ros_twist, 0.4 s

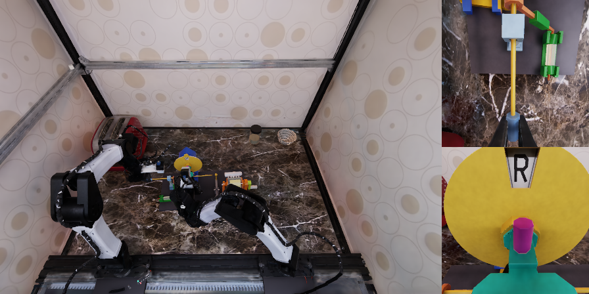R 347 82 115, 99 4 -13, 4 -100 1, 12. L 329 266 107, 2 -25 -97, -100 -8 0, 12. Camera -127 -56 885, 64 -1 -77, -1 -100 0

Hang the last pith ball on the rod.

right_twist: {linear: {x: -0.002, y: 0.030, z: 0.000}, angular: {x: 0.00, y: 0.00, z: -0.02}}
right_gripper: {position: 0.013}
left_twist: {linear: {x: 0.000, y: 0.000, z: 0.000}, angular: {x: 0.00, y: 0.00, z: 0.00}}
left_gripper: {position: 0.000}
